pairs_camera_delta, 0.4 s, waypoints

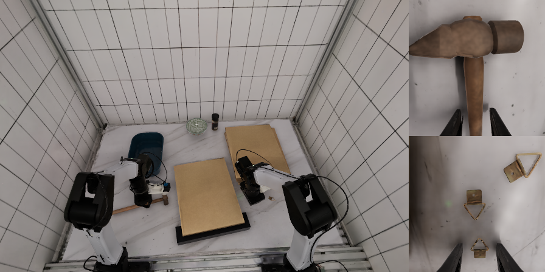R 210 278 950, 13 59 79, 38 71 -59, 42. L -253 294 934, 4 75 66, 27 63 -73, 31. Camera 919, 0 -65 -76

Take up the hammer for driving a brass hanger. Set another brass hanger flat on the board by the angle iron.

R: position x=+1 y=+2 z=+0 rotation rx=-0.1 ry=+0.0 rz=+0.0 grip=-30 | L: position x=+0 y=+0 z=+0 rotation rx=+0.0 ry=-0.1 rz=+0.0 grip=-31
